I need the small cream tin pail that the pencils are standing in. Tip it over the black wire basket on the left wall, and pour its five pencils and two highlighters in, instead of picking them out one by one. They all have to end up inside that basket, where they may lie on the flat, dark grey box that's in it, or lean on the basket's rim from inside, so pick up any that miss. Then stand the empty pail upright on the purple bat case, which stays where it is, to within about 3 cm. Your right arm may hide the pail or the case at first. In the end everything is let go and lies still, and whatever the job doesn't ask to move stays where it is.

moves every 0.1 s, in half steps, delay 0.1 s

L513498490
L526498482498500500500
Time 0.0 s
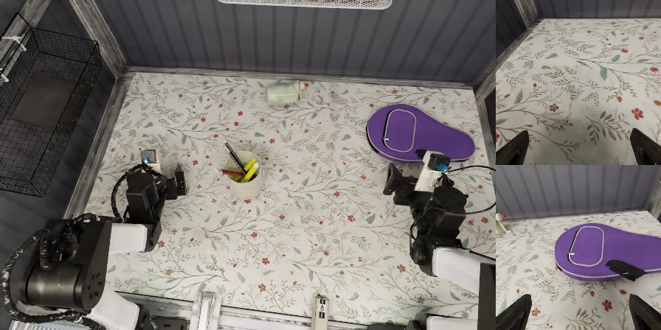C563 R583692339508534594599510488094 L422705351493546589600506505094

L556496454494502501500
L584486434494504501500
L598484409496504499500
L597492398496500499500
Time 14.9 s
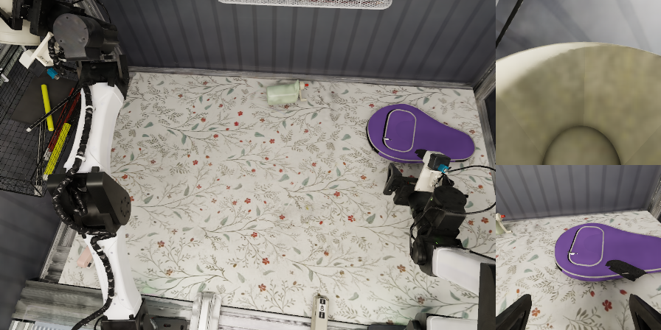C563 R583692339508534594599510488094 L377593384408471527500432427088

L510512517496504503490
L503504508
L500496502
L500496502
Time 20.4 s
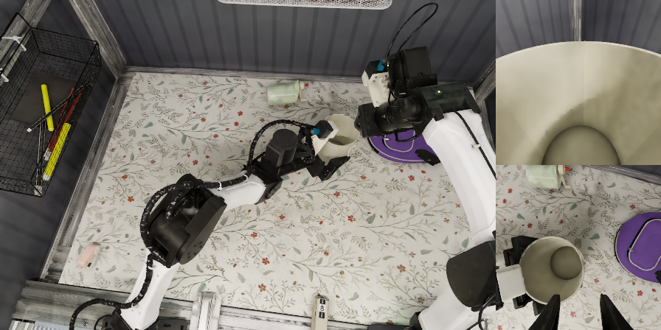C563 R551662354483588544598509520040 L541690358588522543544499410088

hold
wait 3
R497514510
R495530521
R493546533
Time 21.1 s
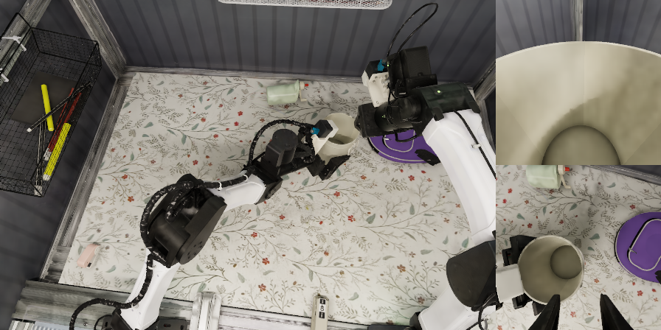C563 R551663354483588544598509520040 L541690358588521543545500410088

R489556540
R489560536
R488558532
R489548526
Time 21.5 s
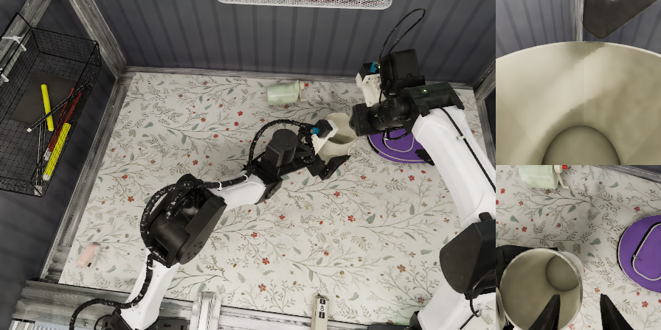C563 R550670359483588544598509520040 L541690358588521543545499410088

R491542523
R494524513
R497512506
R496506503502500502460
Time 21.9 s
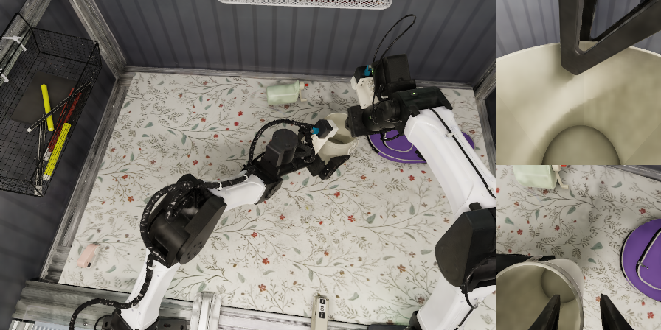C563 R549675362483588544598508521040 L541690358588521543545499411088

R498506500500500500460
R498506500500500500483
R500506502500506502495
R500506502501508504495
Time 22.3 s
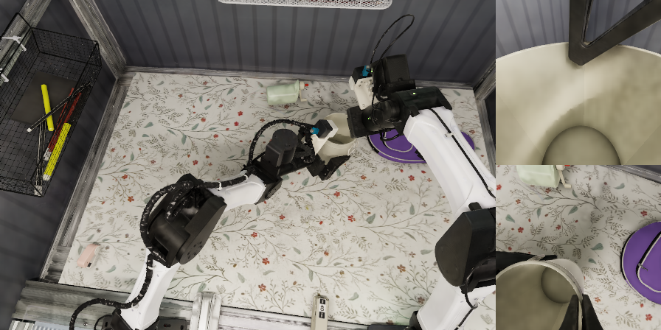C563 R549675362483588544597507524005 L541690358588521543544499410089

R500506502501508504495
R501506504501508504495
R501504504501508504495
R501500504501508504495 L500494502
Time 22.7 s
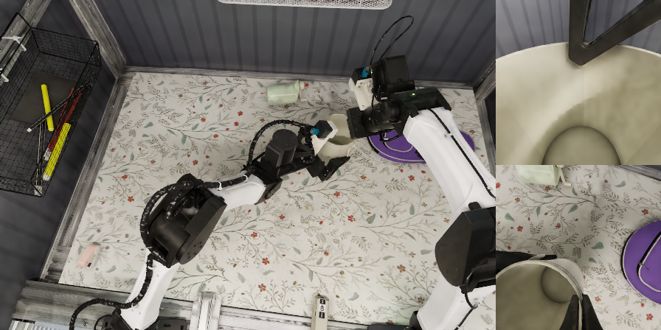C563 R549676361483588543597507524005 L541691357588522542544498410089

R501498506503506504495 L501492504
R501496506502506502495 L501492504
R501496506502506502495 L501490504
R501494506502506502495 L503490504
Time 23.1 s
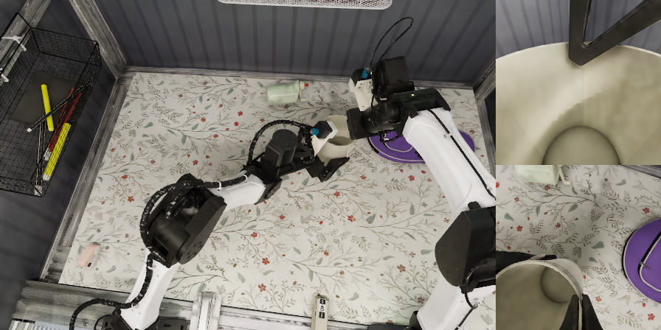C563 R549676361483589543597508523005 L541691357588523542543498410089

R501494506502506502495 L503490504
R501494506502506502495 L503490504
R502494502 L498468500508500497514
R506496497 L492446497511502494507
R512494500 L489442493511502492505
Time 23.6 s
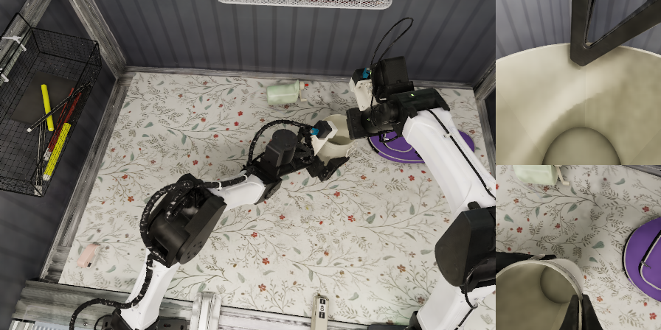C563 R549676362483588544598509518005 L541690358587522544545499411091

R516492496501490496496 L486458484507506495500
R537486507503482494496 L476494475502510500500
R555486517503480494496 L467524466497512505500
R598486535503482492496 L443532455493514507500
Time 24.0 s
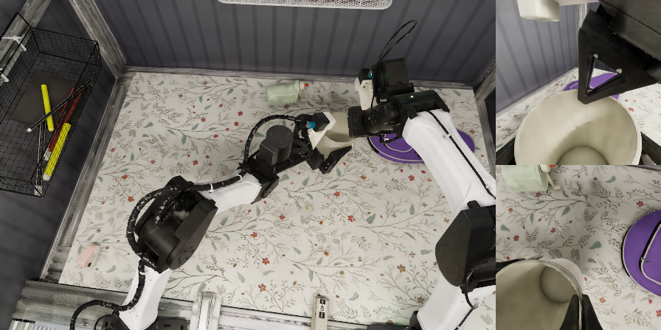C563 R553677363486588545599511509005 L538678357587512547547504412094

R622488549503482490496 L426528446493514509500
R627496545499480490496 L405516445491510509500
R622506531494478489496 L396506448491508509500
R603510516490476489496 L422514464491508507500
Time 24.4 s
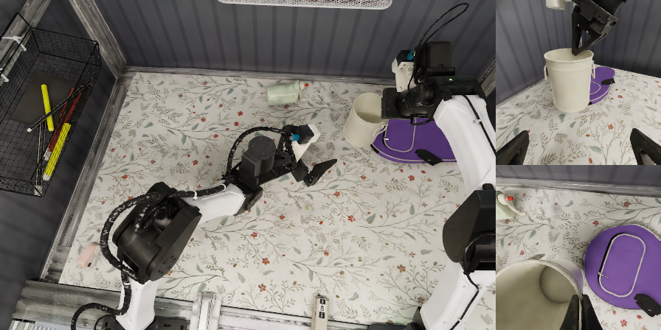C563 R574675374491586551600510500005 L528678350588514546546504411094

R590510510491474491496 L451530479491508507500
R575512504489474491496 L478548489487508508500
R567516501489476493496 L486564488483510510500
R556524496489478493496 L488560490483510510500
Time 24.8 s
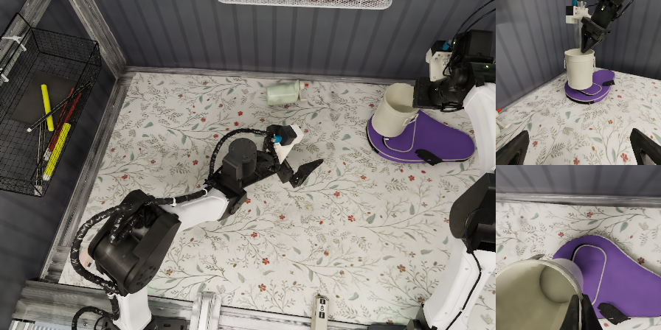C563 R593675380496586551600508494005 L521673348588512547546505411094

R550532493489478493496 L488558490485508510500
R529540488489476493496 L488558490485508510500
R516544488491472493496 L489558491485508510500
R502544486493470495496 L491554493485506510500
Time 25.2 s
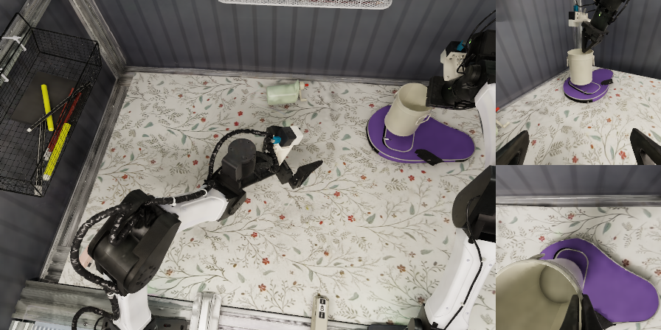C563 R602680382499587550599507490005 L520674347588512545545505411094

R496546486493470495496 L495546495487504510500
R490540487495470495496 L499542494489504508500
R489524491497470494496 L499534496491502507500
R490514489497470494496 L500524498495500505500
